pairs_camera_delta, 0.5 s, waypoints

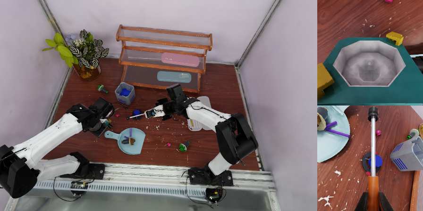R -31 32 879, -75 18 64, -24 -97 -1, 12. L -300 101 830, -25 22 95, 78 62 6, 58. Camera 883, 2 -51 -86

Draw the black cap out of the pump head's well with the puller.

R: position x=-21 y=+14 z=+18 rotation rx=+6.0 ry=-7.0 rz=-3.7 grip=-12 | L: position x=-18 y=-96 z=+43 rotation rx=+6.3 ry=+32.1 rz=-24.8 grip=-41
